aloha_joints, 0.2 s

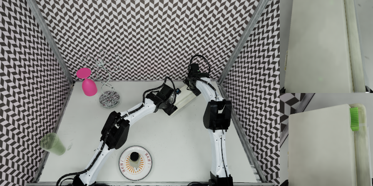R joints 3 143 133 -50 16 55, 599 -319 88, 47 -26 -85, -77 -59 -24, 89. L joints -44 141 125 -33 -1 12, 456 -137 95, 47 -44 -77, -79 -59 -15, 86. Camera -103 34 888, 64 1 -77, 0 -100 -1
[-0.775, 2.459, 2.180, -0.583, -0.022, 0.211, 0.91, 0.049, 2.502, 2.324, -0.875, 0.278, 0.955, 0.94]

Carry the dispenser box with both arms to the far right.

[-0.784, 2.483, 2.153, -0.530, -0.122, 0.227, 0.80, 0.048, 2.518, 2.285, -0.740, 0.199, 0.949, 0.83]
